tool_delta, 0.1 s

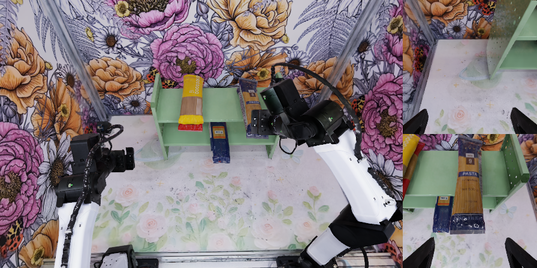R 198 490 465, -2 68 73, 100 1 2, 81. L -274 589 422, -2 57 82, 100 1 2, 94. Camera 894, 0 77 64, 100 0 0

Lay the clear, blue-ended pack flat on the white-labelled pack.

R495496508499497499501 L500500500500500500499
